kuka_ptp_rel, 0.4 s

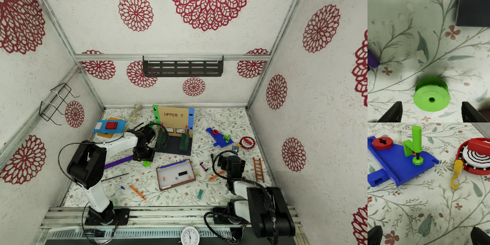R joints 1 70 6 28 13 9, 287 -337 46, 82 -21 -54, -25 -97 0, 93. L joints -27 105 68 -53 1 -23, 282 158 40, 0 0 -100, -10 -100 0, 64. Camera -130 -64 879, 64 0 -77, -1 -100 0

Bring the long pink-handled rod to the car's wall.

L: PTP_REL {A1 -0.04, A2 -0.03, A3 0.62, A4 -0.63, A5 0.01, A6 -0.04}
L: GRIP(64.0)
